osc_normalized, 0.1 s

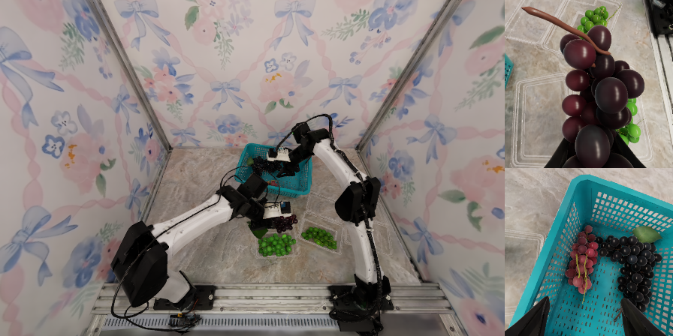R 465 -45 158, 6 58 -81, 99 5 10, 68. L 218 -2 148, -2 -62 -78, -100 4 0, 33. Camera -49 74 797, 63 0 -78, 0 -100 0

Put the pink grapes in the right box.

[0.000, 0.000, 0.000, 0.000, 0.000, 0.000, -0.43, 0.001, 0.001, -0.012, 0.004, 0.002, 0.003, 0.53]
